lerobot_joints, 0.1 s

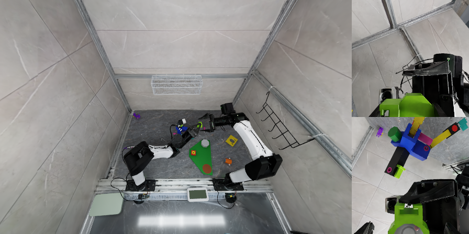R joints 10 86 88 -60 -57 97, 305 -111 326, 14 88 -46, -89 -9 -44, 78. L joints -54 99 50 66 -4 -67, 302 -93 318, 62 -73 28, -45 -3 89, 49. Camera -122 65 910, 65 -1 -76, -1 -100 0
{"right_j1.pos": 9.8, "right_j2.pos": 86.1, "right_j3.pos": 87.5, "right_j4.pos": -59.9, "right_j5.pos": -57.1, "right_j6.pos": 96.5, "right_grip.pos": 82, "left_j1.pos": -54.3, "left_j2.pos": 99.2, "left_j3.pos": 49.7, "left_j4.pos": 66.0, "left_j5.pos": -4.2, "left_j6.pos": -66.7, "left_grip.pos": 52}

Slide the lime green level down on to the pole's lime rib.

{"right_j1.pos": 9.8, "right_j2.pos": 86.1, "right_j3.pos": 87.5, "right_j4.pos": -59.9, "right_j5.pos": -57.0, "right_j6.pos": 96.5, "right_grip.pos": 79, "left_j1.pos": -54.3, "left_j2.pos": 99.2, "left_j3.pos": 49.7, "left_j4.pos": 66.0, "left_j5.pos": -4.2, "left_j6.pos": -66.7, "left_grip.pos": 6}
